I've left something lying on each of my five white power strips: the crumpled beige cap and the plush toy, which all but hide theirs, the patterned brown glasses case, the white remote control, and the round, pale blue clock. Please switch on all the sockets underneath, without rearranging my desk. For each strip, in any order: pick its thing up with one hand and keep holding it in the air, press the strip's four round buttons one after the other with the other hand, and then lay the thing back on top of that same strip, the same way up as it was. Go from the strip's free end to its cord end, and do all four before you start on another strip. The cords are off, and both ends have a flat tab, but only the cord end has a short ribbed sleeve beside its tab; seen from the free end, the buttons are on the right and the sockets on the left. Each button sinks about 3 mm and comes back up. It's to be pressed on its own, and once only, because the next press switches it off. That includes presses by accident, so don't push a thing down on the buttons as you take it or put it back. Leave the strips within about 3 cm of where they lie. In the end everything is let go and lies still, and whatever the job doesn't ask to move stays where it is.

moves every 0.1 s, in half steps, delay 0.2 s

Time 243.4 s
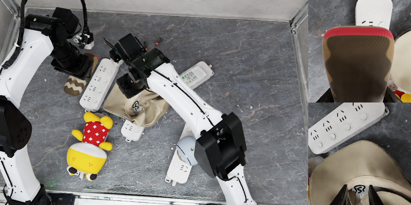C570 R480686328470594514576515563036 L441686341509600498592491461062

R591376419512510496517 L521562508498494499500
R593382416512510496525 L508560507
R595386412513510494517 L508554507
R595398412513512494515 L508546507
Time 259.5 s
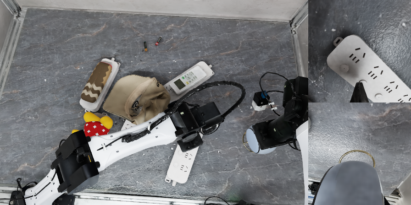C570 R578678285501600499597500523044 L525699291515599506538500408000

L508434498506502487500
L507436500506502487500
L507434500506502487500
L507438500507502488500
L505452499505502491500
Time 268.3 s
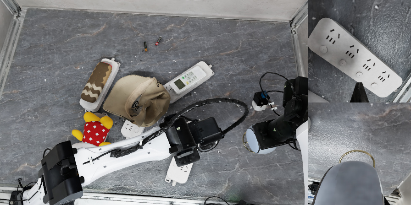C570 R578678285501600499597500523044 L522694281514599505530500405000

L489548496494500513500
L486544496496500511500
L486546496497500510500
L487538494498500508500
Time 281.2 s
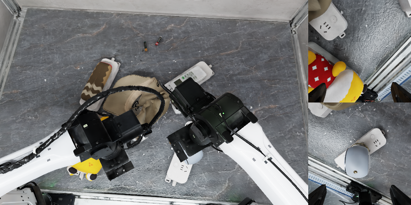C570 R525664281498600504587500549095 L471678275502600501548500412096

R506496494
R505494496
R504494498
R503494499
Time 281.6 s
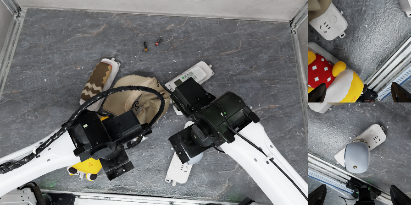C570 R526663280499600502587500550095 L471678275502600501548500412096

R502496501
hold
hold
hold
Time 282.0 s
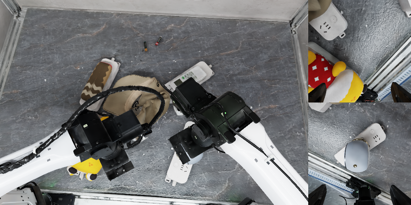C570 R526662280500600501587500550095 L471678275502600501548500412096

hold
hold
hold
hold
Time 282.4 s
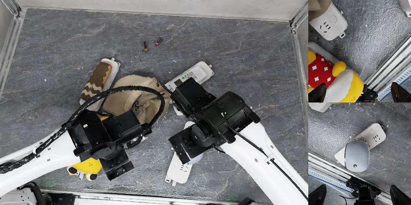C570 R526662280500600501587500550095 L471678275502600501548500412096

hold
hold
hold
hold
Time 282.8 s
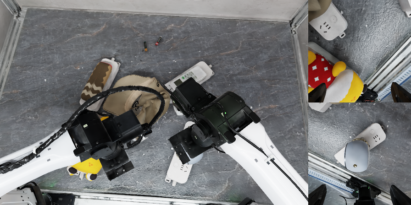C570 R526662280500600501587500550095 L471678275502600501548500412096

hold
hold
hold
hold
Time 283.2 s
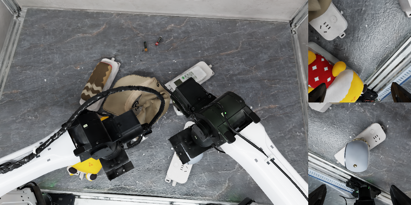C570 R526662280500600501587500550095 L471678275502600501548500412096

done
